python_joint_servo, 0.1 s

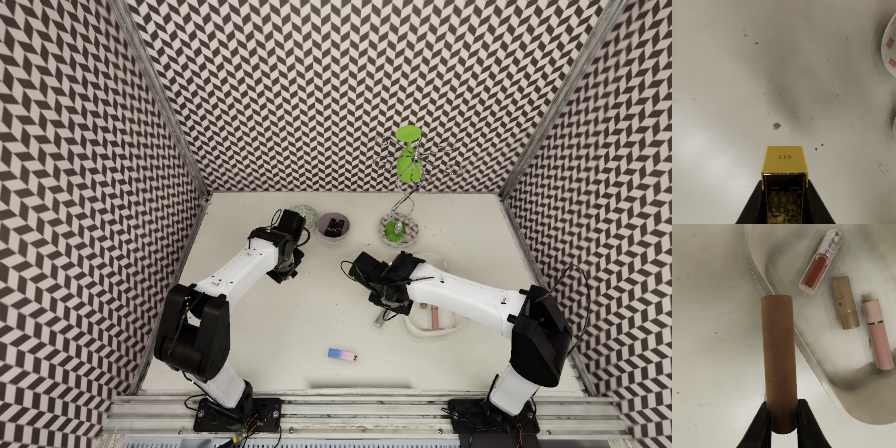R joints 52 100 78 -63 21 75, 252 -77 105, 33 -16 -93, -40 -92 2, 19. L joints -20 93 70 -48 -11 -70, 348 217 104, 34 9 -94, 76 -62 21, 21. Camera -115 70 877, 63 0 -78, 0 -100 0
right.servo_j([0.913, 1.747, 1.355, -1.099, 0.372, 1.304])
right.gripper.move(0.019)
left.servo_j([-0.346, 1.630, 1.214, -0.843, -0.196, -1.230])
left.gripper.move(0.021)

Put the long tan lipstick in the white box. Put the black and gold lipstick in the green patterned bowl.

right.servo_j([0.905, 1.743, 1.352, -1.094, 0.372, 1.296])
right.gripper.move(0.000)
left.gripper.move(0.000)
